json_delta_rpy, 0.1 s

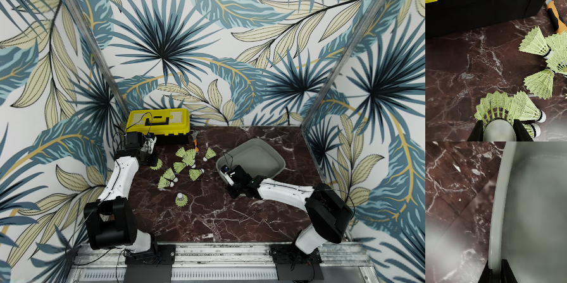R 285 -44 57, 41 28 -87, 64 -77 6, 9. L 382 337 161, 52 -8 -85, -16 -99 0, 27. Camera -88 63 897, 62 -2 -79, -1 -100 2

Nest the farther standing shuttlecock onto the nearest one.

{"right": {"position": {"x": -13.3, "y": 4.7, "z": 0.3}, "rotation": {"roll": -0.1, "pitch": 0.2, "yaw": 1.9}, "grip": 0.00}, "left": {"position": {"x": 0.1, "y": 0.4, "z": -0.1}, "grip": 0.18}}
